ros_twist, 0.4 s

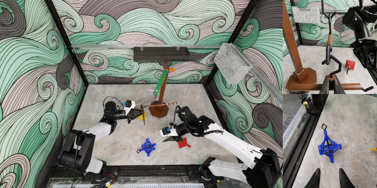R 151 -58 167, -10 74 -67, 97 23 11, 32. L 281 64 229, 13 -99 -1, -99 -13 0, 10. Camera -135 75 876, 65 -1 -76, -1 -100 1

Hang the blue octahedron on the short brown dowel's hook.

right_twist: {linear: {x: -0.023, y: 0.117, z: -0.038}, angular: {x: -0.51, y: -0.11, z: 0.28}}
right_gripper: {position: 0.032}
left_twist: {linear: {x: 0.000, y: 0.000, z: 0.000}, angular: {x: 0.00, y: 0.00, z: 0.00}}
left_gripper: {position: 0.000}
